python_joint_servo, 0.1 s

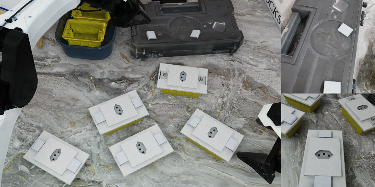R joints -27 46 24 -55 -58 -75, 178 -236 117, 50 70 -51, 81 -58 0, 89. L joints -22 138 128 -43 37 38, 511 -12 144, 22 -73 -64, -96 -29 -1, 38. Camera -110 3 746, 54 -1 -84, -1 -100 1
right.servo_j([-0.480, 0.809, 0.428, -0.955, -1.010, -1.308])
right.gripper.move(0.089)
left.servo_j([-0.381, 2.402, 2.230, -0.747, 0.638, 0.669])
left.gripper.move(0.038)

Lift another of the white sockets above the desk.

right.servo_j([-0.487, 0.797, 0.431, -0.985, -1.015, -1.321])
right.gripper.move(0.090)
left.servo_j([-0.381, 2.417, 2.238, -0.756, 0.637, 0.668])
left.gripper.move(0.039)
